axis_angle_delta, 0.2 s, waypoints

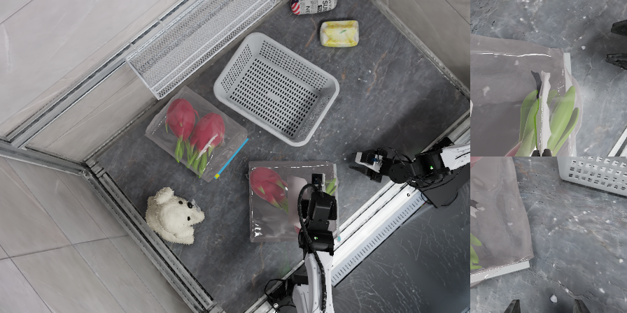R 178 -101 59, 69 43 -58, 56 -83 5, 39. L 169 61 96, 21 -58 -79, -64 -69 33, 2. Camera 305 304 1351, 11 -9 -99, -65 -76 0

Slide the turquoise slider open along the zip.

right position: -3.4 3.5 0.0; rotation: -0.02 0.55 0.84 2.9; gripper: 3.8
left position: 1.3 0.2 -0.2; rotation: 0.13 -0.63 0.77 4.4; gripper: 0.0
